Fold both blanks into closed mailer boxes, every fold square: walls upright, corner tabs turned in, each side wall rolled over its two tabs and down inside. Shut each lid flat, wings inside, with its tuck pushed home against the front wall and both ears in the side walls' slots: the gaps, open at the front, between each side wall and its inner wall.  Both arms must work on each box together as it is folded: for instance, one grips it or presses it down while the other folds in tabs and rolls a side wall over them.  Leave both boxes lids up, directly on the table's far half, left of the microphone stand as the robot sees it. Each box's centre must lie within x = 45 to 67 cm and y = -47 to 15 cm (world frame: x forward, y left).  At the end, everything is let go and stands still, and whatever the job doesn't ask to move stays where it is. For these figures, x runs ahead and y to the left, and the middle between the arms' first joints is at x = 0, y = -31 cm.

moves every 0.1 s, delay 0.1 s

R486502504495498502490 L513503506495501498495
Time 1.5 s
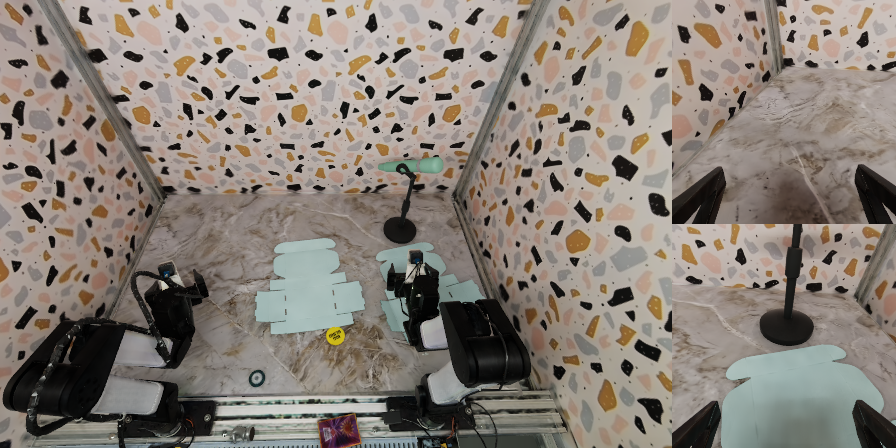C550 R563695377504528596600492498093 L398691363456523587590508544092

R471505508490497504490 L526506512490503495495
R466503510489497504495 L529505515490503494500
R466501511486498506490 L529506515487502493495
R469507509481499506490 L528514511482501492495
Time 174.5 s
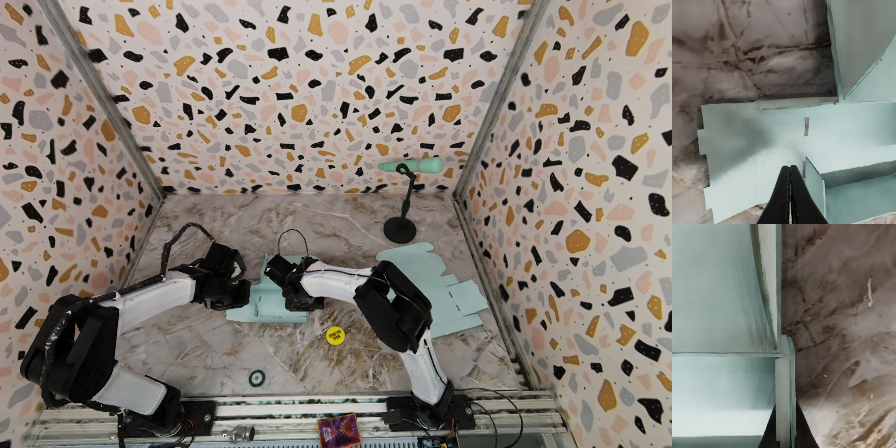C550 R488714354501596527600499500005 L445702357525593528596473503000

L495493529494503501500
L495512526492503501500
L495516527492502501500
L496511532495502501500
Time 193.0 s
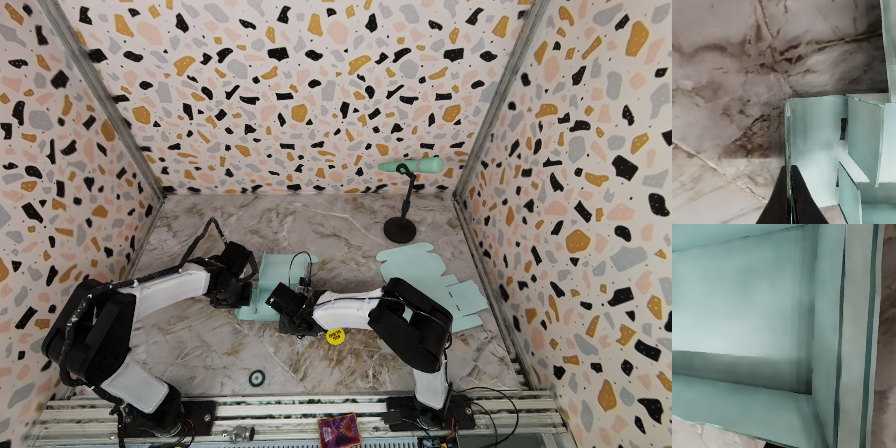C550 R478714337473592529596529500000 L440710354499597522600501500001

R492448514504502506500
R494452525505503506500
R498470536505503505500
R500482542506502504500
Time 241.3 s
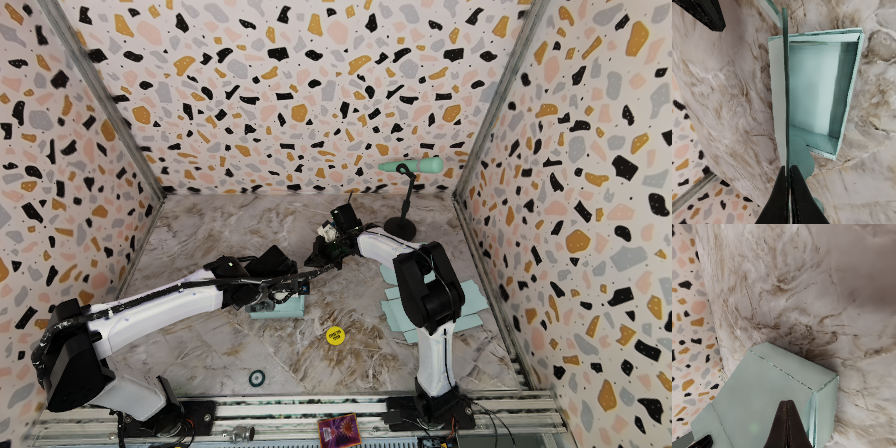C550 R486693377424565505565576499000 L464682348495586551504552414001

L501496500505499499500
L500494502504499499500
L500493502504499499500
L501493502503500499500
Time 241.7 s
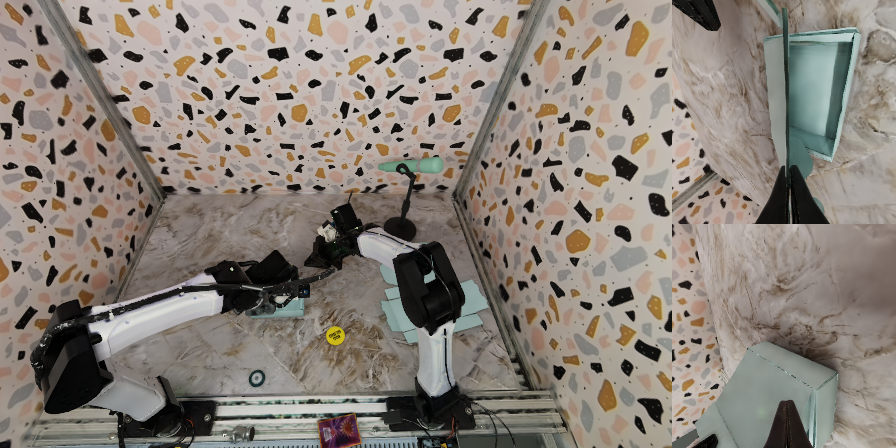C550 R486693377424565505565576499000 L464683348494585553504553415001

L501493502503500499500
L501494501
L501495501
L501497501
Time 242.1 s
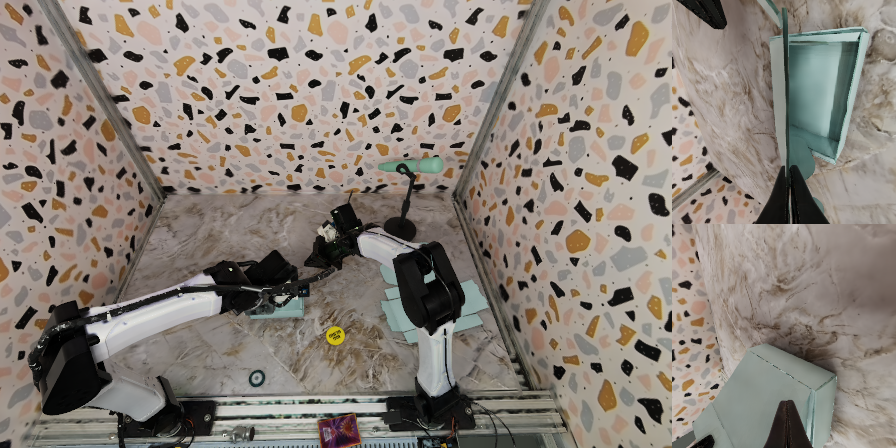C550 R486693377424565505565576499000 L464682348494584555505555416001

hold
hold
hold
hold
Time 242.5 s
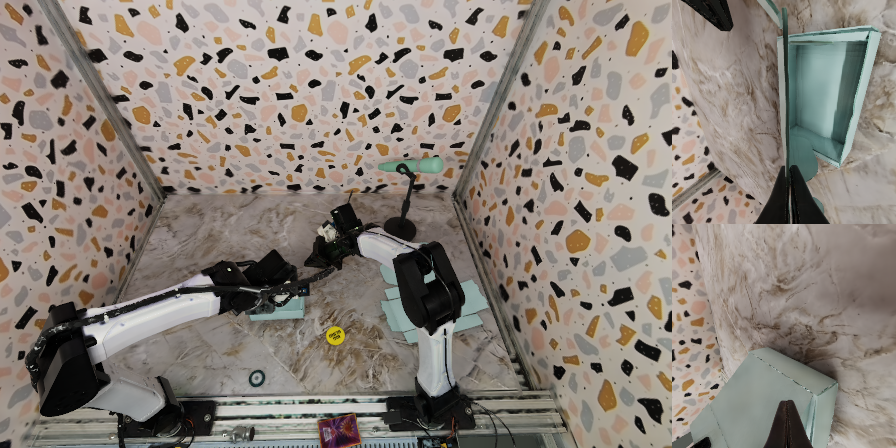C550 R486693377424565505565576499000 L464681349495583555505555417001

L501503496502500500500
L501505492505500501500
L501509489506500501500
L500510490508499500500
L500511493509498500500
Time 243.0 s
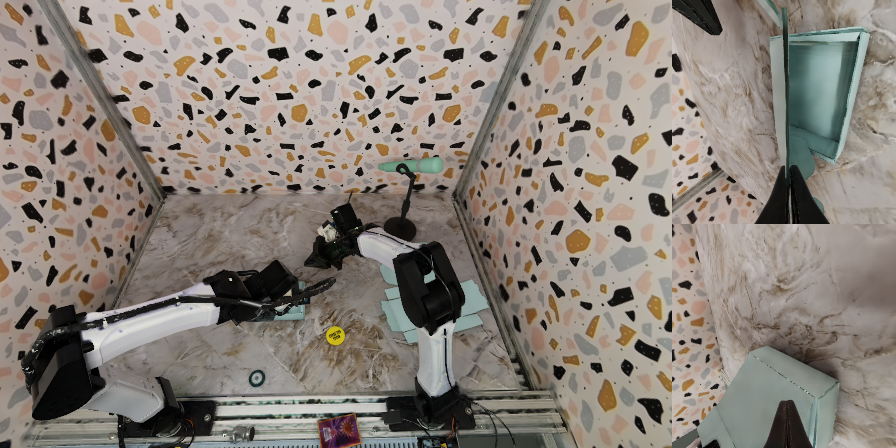C550 R486693377424565505565576499000 L465684345495581559502559419001

L500511494509498499500
L500511495509498500500
L500511495510498499500
L500511496510497499500
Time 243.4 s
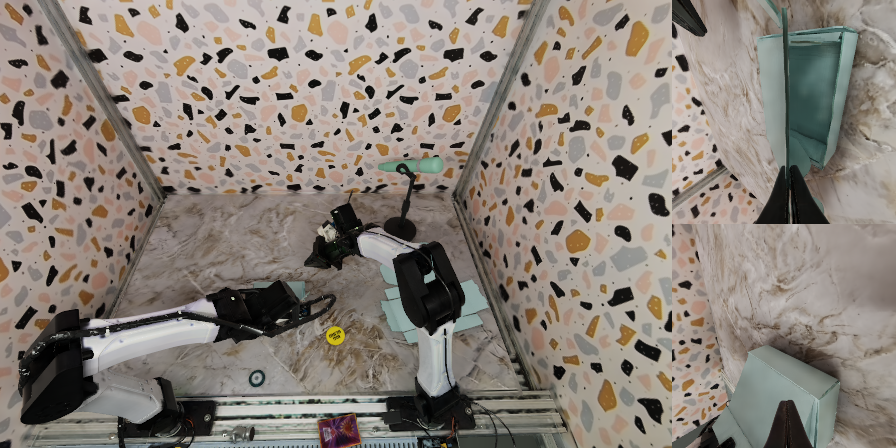C550 R486693377424565505565576499000 L465689341495576565502565424001

L500511497510497499500
L500511498510497499500
L500511498510498500500
R499498494501494496500 L500511498509498500500
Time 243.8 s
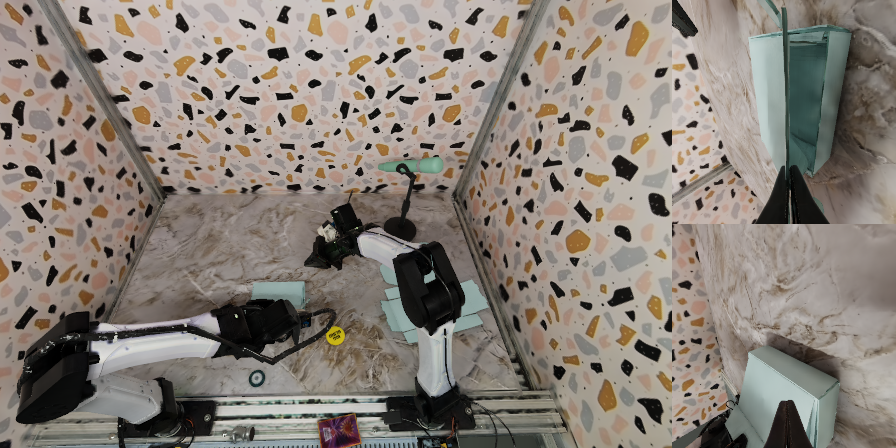C550 R486693377424565505565576499000 L465693339495569572502572431001

R497496488502488492500 L500512499508498500500
R496494483502482488500 L500513500507498500500
R496495481503479485500 L500514500506498501500
R497504472501478482500 L500513501505498501500
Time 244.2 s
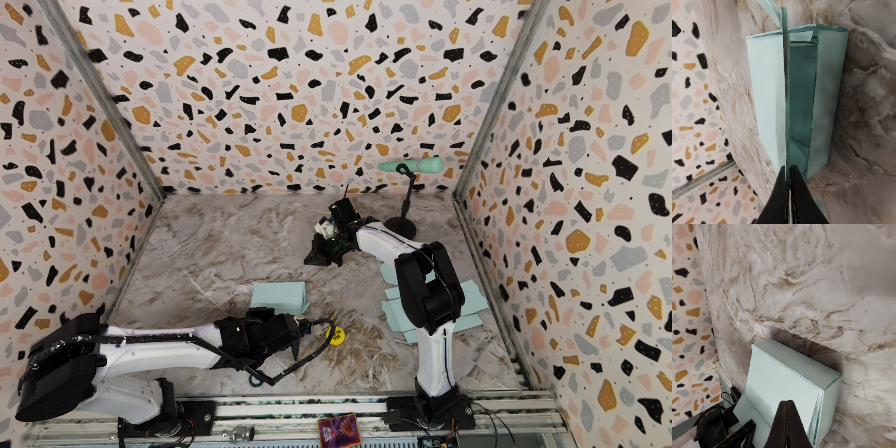C550 R485687375427568501568572511000 L465697338495564576502577436001

R500514464499477479500 L500512501505498501500
R503520461498478477500 L500512501505498501500
R505520463499479477500 L500512501504498501500
R508519472499484482500 L499509501503498501500
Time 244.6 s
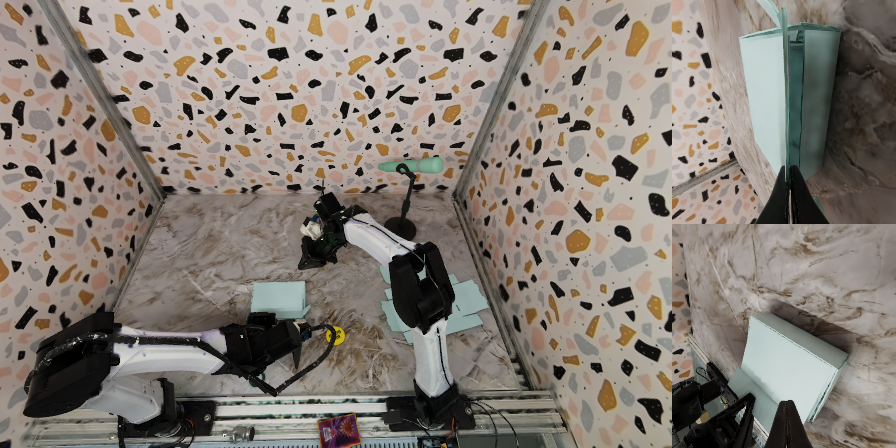C550 R483687366439579489574561528000 L465700338495561579503579439001

R509518476499486482500 L499506501
R509518480500487483500 L499504501
R507516482500487483500 L499504501
R506515485499490486500 L498504501
